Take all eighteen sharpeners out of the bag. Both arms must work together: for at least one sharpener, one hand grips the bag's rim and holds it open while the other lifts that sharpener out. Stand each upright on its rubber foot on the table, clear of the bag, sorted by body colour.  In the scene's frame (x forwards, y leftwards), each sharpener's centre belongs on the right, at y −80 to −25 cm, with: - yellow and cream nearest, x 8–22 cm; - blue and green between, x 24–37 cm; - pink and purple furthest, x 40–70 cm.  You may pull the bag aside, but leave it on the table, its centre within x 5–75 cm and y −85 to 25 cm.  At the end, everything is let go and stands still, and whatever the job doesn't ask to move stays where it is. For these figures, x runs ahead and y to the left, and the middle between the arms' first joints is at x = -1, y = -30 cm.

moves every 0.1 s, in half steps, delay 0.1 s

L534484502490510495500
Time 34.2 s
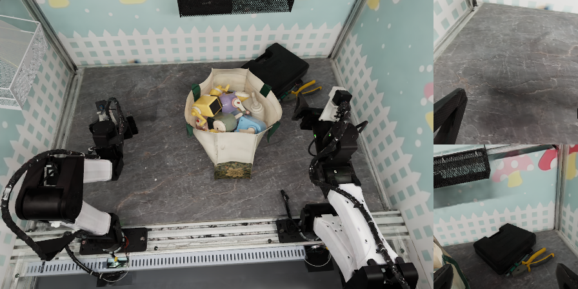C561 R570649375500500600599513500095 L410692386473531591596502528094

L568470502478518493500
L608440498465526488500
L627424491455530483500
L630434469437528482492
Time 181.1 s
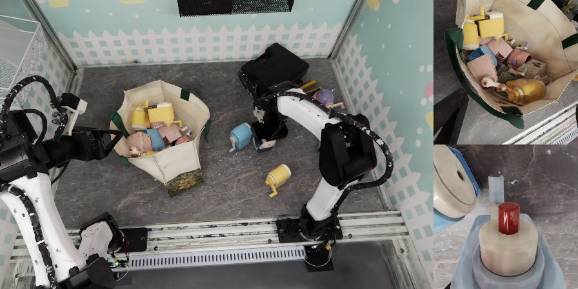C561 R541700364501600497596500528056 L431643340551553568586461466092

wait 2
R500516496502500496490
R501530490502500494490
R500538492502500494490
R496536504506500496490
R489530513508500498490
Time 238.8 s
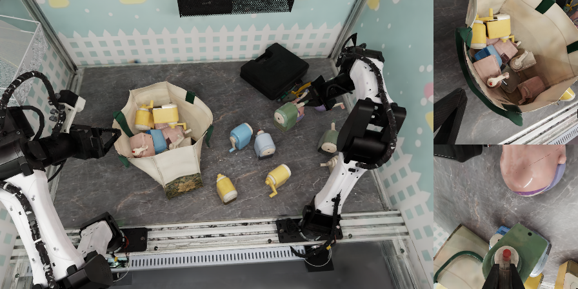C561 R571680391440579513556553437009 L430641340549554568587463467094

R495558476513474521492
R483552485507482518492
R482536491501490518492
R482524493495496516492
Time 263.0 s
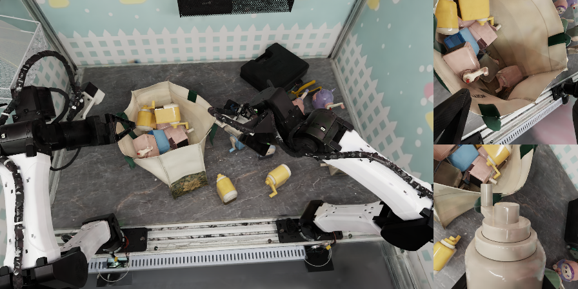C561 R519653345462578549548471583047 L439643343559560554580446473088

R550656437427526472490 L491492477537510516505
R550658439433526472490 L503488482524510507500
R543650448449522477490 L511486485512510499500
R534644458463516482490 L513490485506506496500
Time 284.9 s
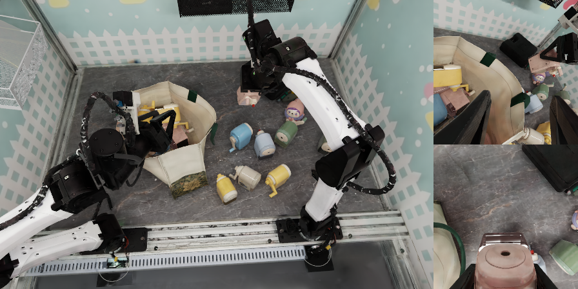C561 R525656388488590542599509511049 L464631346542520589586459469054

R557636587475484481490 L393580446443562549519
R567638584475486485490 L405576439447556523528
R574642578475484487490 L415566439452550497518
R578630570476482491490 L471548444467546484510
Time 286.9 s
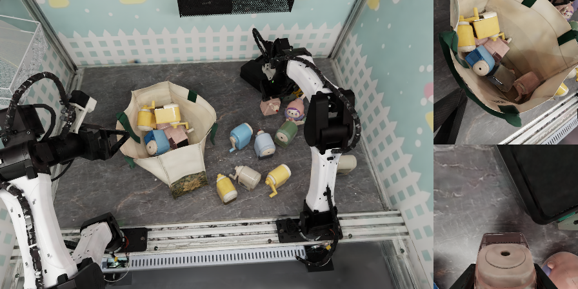C561 R550697411494598521596500528049 L436642340556553564583462459094

hold
R500512496500500496490
R500526492498500492490
R502534492498500492490
R504532496500502492490
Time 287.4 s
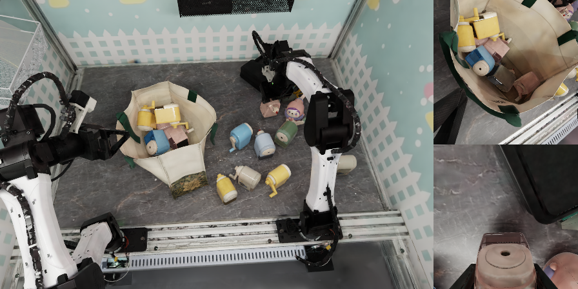C561 R550700410494598519596500528049 L436642340556553564583462459094

R502526504502502494490
R504524506502502494490
R504516508
R504514504
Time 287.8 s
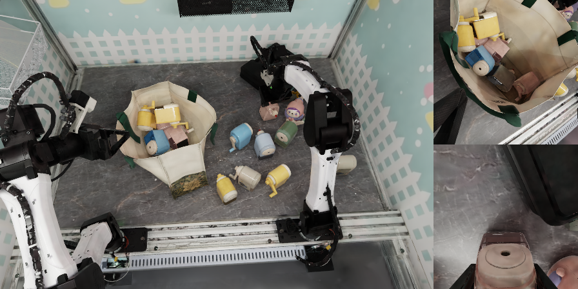C561 R550703409495598519596499528049 L436642340556553564583462459094

R504514502
R504514500
R504514500498502496522
R504514498498502496522
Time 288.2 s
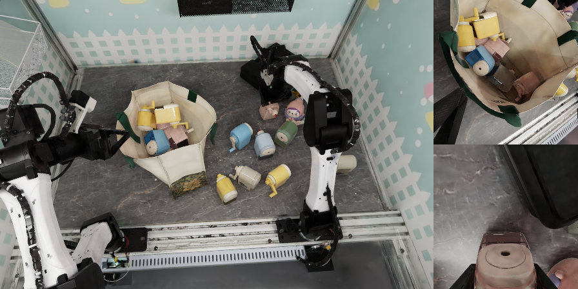C561 R550703410495598520596499528050 L436642340556553564583462459094

R504514498498502496520
R504514496
R502510496
R500510498
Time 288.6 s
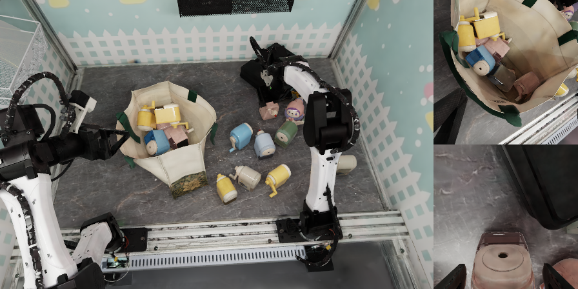C561 R550704410497598521596497528070 L436642340556553564583462460094

R500510498
R500480492
R503450486
R503400478
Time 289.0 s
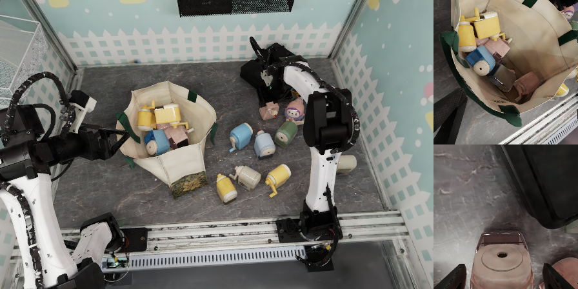C561 R550704409497598520596497528070 L435642340556553564583462459094

R503352478
R503372480
R503412476
R506458472
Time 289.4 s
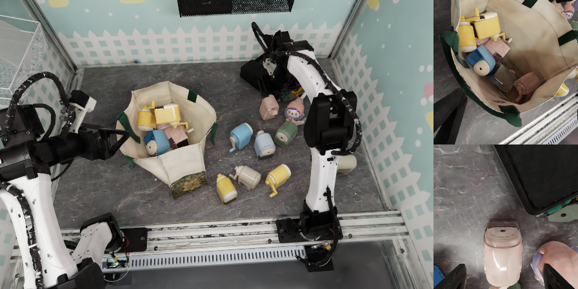C561 R550689410497598522596497528070 L435642340556553564583462459094

R503480480
R501480490
R500478496
R500478500
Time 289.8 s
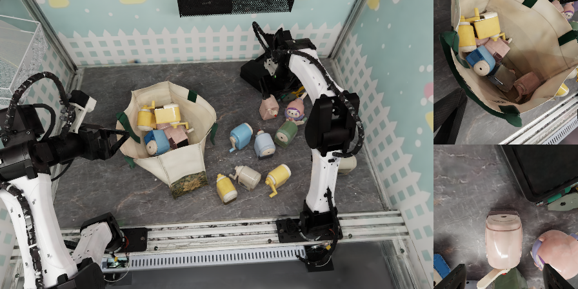C561 R551688406498598518596497528070 L435642340556553564583462459094

R500480502
R500484502
R500488500
R500490502
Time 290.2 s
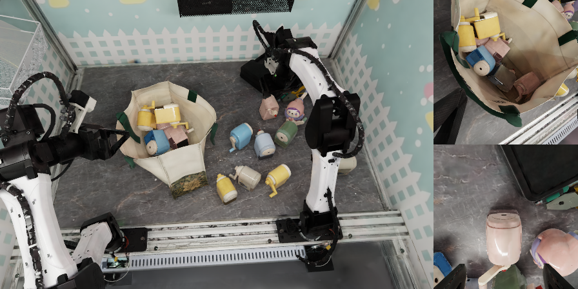C561 R551686406497598519596497528070 L435642340556553564583462459094

R500494502
hold
hold
hold
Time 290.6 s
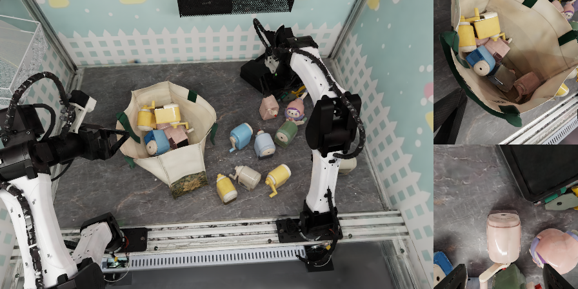C561 R551685406497598520596497528070 L435642340556553564583462459094

R478472471502492502500 L506506506488494503500
R455442443502486506500 L509514513478488507500
R429434402507476510500 L518520531467478514500
R415446373509470513500 L515530551459464520500
R414464359515466517505 L534550574452454527495
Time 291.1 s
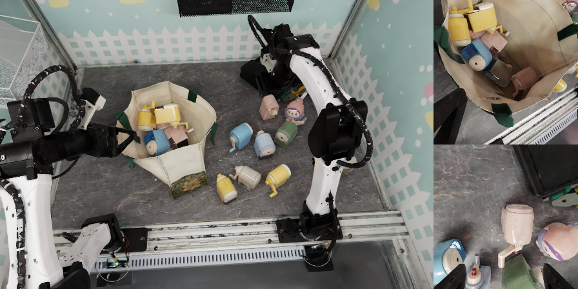C561 R544676397494597524594497535070 L441643340554561558584462462094

R413468373523466523505 L543566591452444533495
R412464385530466530507 L547592583452438537494
R408456395536468536505 L540606572454432537500
R402454396538466542508 L525616547456430538500
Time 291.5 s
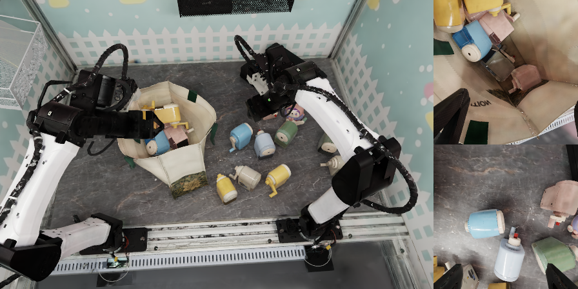C561 R532668372479592533585501553078 L454654350535584542594469483088

R398454398535466548506 L516612529460430536500
R400456398531464550508 L503614510462432536500
R402456398527464552505 L494616496462436538500
R411460409519468549508 L483612487466442536500
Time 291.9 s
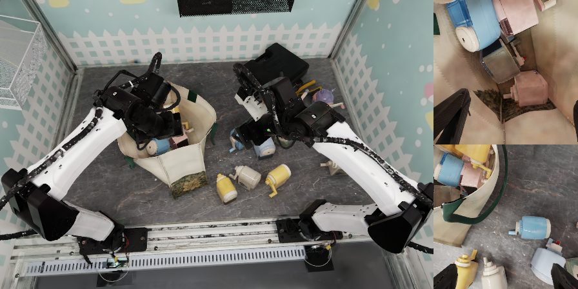C561 R519659351452577542571506570087 L462672354510596527598486515088

R422462420514470545506 L475608481472448534500
R444478457506482530500 L469592482480460529500
R463492486501492518500 L465582480485472525500
R476504507499498510500 L469556486489482517500
